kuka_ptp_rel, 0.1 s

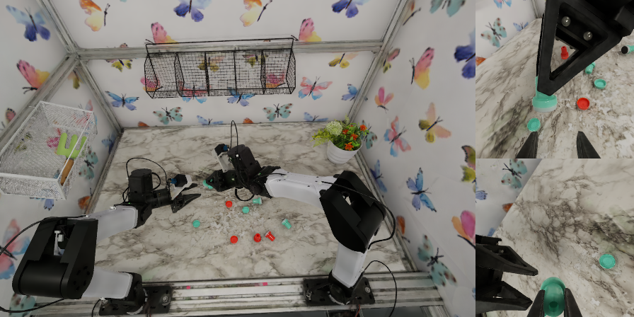R joints 43 106 69 0 -20 26, 333 79 141, 32 77 -55, 55 -63 -55, 17. L joints -6 85 30 20 53 39, 304 137 120, 40 -85 -35, -92 -36 -18, 37. Camera -101 -6 808, 62 -1 -78, -4 -100 -1

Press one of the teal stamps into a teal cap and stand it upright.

R: PTP_REL {A1 0.26, A2 2.47, A3 3.32, A4 -3.02, A5 1.36, A6 -2.59}
R: GRIP(0.0)
L: PTP_REL {A1 1.83, A2 0.19, A3 3.41, A4 -8.98, A5 -1.20, A6 4.87}
L: GRIP(36.5)
